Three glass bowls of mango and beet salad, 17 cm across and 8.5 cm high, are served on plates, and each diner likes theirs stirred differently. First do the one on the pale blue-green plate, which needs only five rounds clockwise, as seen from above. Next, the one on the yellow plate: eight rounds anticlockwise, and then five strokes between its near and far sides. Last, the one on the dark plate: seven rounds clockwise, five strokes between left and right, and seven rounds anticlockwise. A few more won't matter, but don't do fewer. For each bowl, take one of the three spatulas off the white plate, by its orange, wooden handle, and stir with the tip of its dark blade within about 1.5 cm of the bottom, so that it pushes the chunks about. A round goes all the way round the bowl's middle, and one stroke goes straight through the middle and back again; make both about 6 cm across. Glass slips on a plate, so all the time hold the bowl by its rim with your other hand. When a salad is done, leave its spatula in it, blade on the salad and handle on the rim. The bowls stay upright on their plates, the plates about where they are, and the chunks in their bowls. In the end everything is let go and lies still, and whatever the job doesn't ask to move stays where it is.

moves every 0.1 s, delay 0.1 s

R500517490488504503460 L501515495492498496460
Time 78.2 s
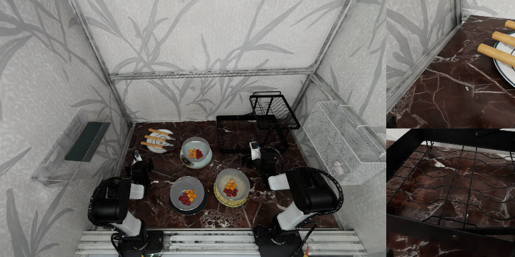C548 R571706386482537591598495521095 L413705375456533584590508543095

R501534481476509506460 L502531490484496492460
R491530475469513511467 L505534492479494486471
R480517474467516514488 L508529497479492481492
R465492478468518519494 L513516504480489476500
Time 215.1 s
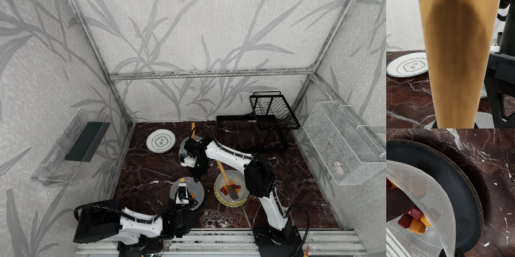C548 R495705342477594473558535574006 L481688329506506600599513493017

L512501458502524509490
L514503470499516496490
L513507482497508487490
L511507501494497478490
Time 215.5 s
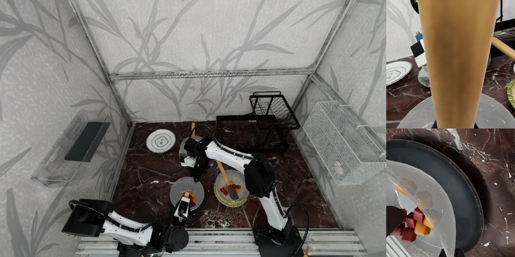C548 R495705342477594473558535574006 L486687318526505596595515473017

L511502513493490470490
L506496524494485468490
L499494531495482469490
L489496533498482481490
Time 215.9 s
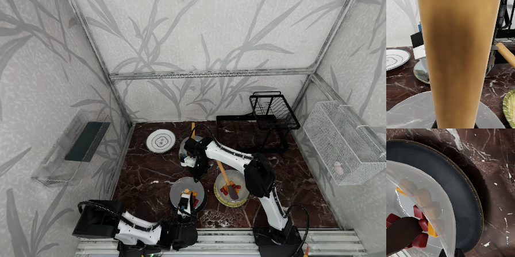C548 R495705342477594473558535574006 L488688323516506599599496484017

L485498531499483491490
L481502524500487506490
L480504518500491517490
L483505504499498526490
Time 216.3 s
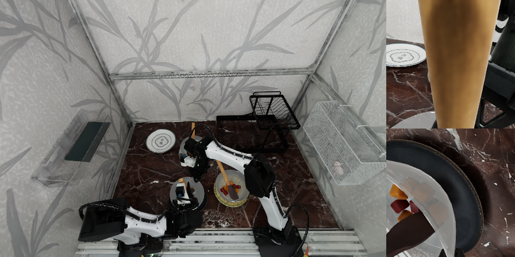C548 R495705342477594473558535574006 L483687333497506600599487504017

L485506494499503532490
L491506477500512532490
L496508465502519532490
L504507458503523522490
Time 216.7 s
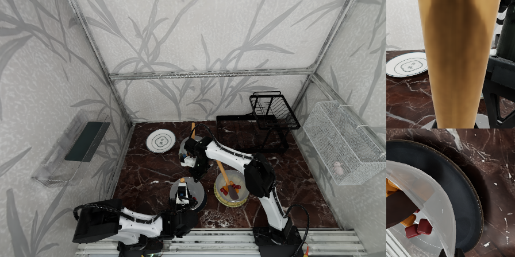C548 R495705342477594473558535574006 L482687328507506600599510493017

L509505458503523512490
L513503471500515496490
L513503483496507485490
L509503503494495477490
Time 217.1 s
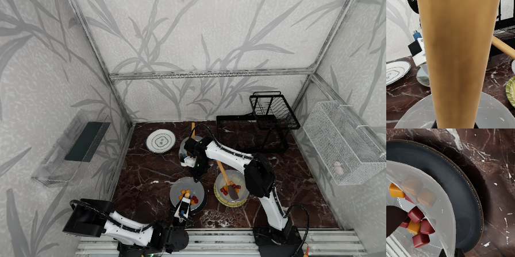C548 R495705342477594473558535574006 L486688318527505596595515472017

L509500514493489470490
L505499525494485470490
L498498532495482472490
L489497533498482482490
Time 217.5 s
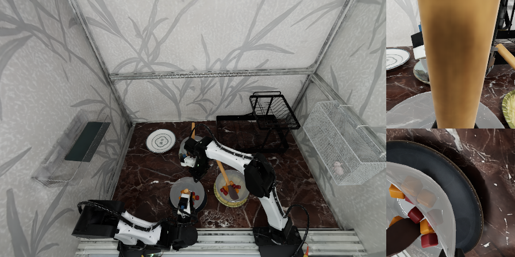C548 R495705342477594474558535574006 L488688323516506599599495485017

L485498532500483491490
L482502523500488506490
L481503517500491516490
L485501503499498525490
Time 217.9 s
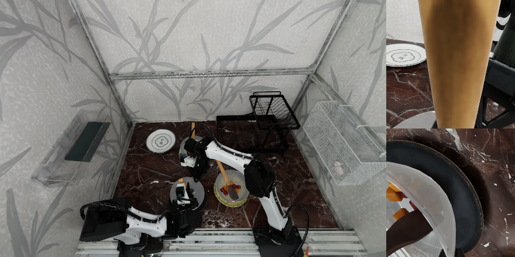C548 R495705342477594474558535574006 L483688333497506600599488503017

L487502494499504531490
L492503477501513531490
L497506465502520531490
L507506458502524520490
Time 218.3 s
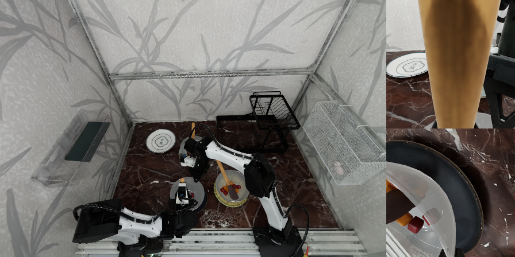C548 R495705342477594474558535574006 L481688328506505600599514493017

L513502458502524508490
L515503471499515495490
L514506483496507486490
L510505503494496477490
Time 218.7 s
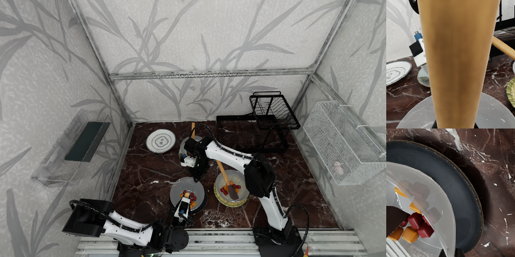C548 R495705342477594474558535574006 L486688318527505596595515473017

L509501514493489470490
L505499525494485469490
L500496531495483470490
L491497533498483481490
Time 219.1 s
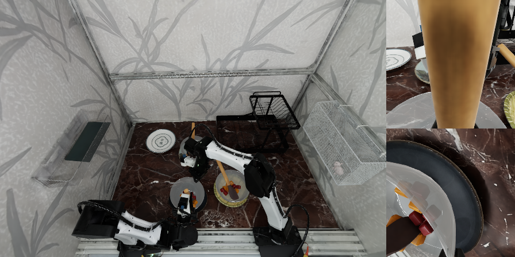C548 R495705342477594474557535574006 L488688324513506599599492488017

L485499531499484492490
L481501524500488506490
L481502517500491516490
L484503503500498526490
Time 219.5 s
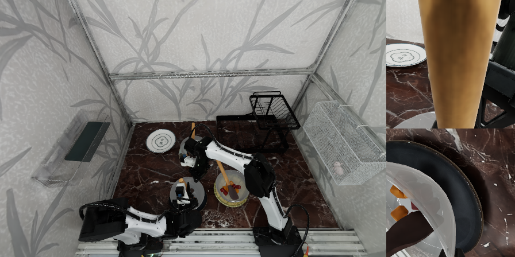C548 R495705342477594474558535574006 L484687333498506600599486502017

L486505492499504532490
L492506476500513527490
L500505464501519519490
L502505472501515513490
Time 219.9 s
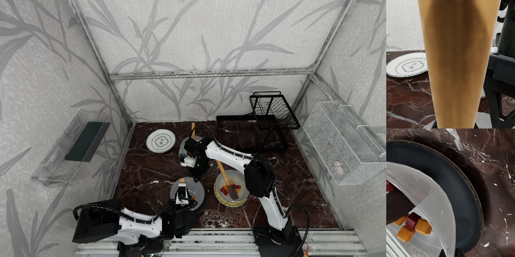C548 R495705342477594474558535574006 L482687328507505600599507493017

L498506486501507510490
L494507498501501508490
L494507499501500506490
L493507499501500506490
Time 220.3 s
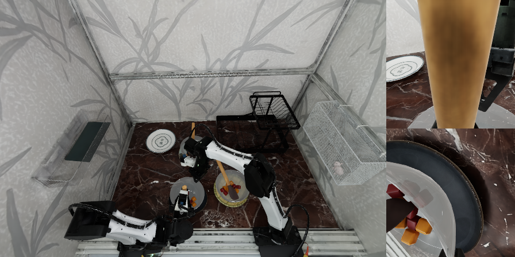C548 R495705342477594474558535574006 L483687325514505599598511486017

L494507499501500506490
L494507499501500506490
L494506500501499506490
L495506500500499506490
